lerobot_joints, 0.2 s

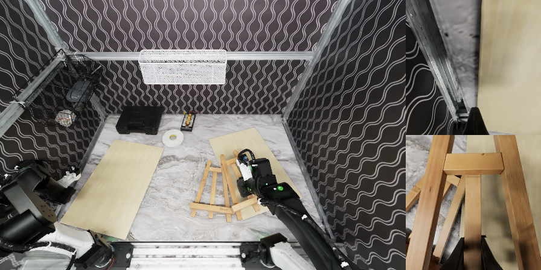R joints 15 56 37 -37 -3 -5, 249 -226 114, 53 21 -82, 35 -94 -1, 18. L joints 45 93 57 -49 -4 57, 194 517 45, 1 11 -99, -19 -98 -11, 0. Camera -56 -62 800, 63 0 -78, 0 -100 0
{"right_j1.pos": 15.5, "right_j2.pos": 55.6, "right_j3.pos": 37.1, "right_j4.pos": -36.9, "right_j5.pos": -3.0, "right_j6.pos": -4.5, "right_grip.pos": 20, "left_j1.pos": 45.3, "left_j2.pos": 93.1, "left_j3.pos": 57.0, "left_j4.pos": -49.2, "left_j5.pos": -3.5, "left_j6.pos": 56.5, "left_grip.pos": 0}

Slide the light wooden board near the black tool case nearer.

{"right_j1.pos": 15.5, "right_j2.pos": 55.6, "right_j3.pos": 37.1, "right_j4.pos": -36.9, "right_j5.pos": -3.0, "right_j6.pos": -4.5, "right_grip.pos": 4, "left_j1.pos": 47.6, "left_j2.pos": 96.6, "left_j3.pos": 59.5, "left_j4.pos": -48.8, "left_j5.pos": -1.1, "left_j6.pos": 60.2, "left_grip.pos": 0}
